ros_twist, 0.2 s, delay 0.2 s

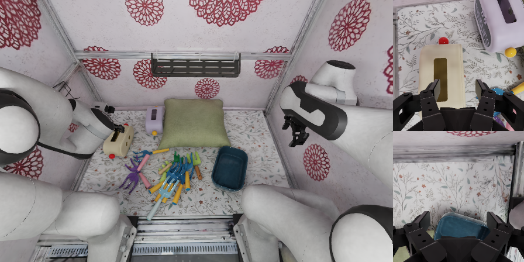R 297 -441 303, 0 1 -100, -100 4 0, 85. L 443 367 177, 43 -7 -90, -15 -99 1, 54. Camera -129 -35 868, 63 -2 -78, -2 -100 1

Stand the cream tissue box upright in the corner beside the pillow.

right_twist: {linear: {x: 0.000, y: 0.000, z: 0.000}, angular: {x: 0.00, y: 0.00, z: 0.00}}
right_gripper: {position: 0.085}
left_twist: {linear: {x: 0.000, y: 0.000, z: 0.000}, angular: {x: 0.01, y: 0.00, z: -0.01}}
left_gripper: {position: 0.054}
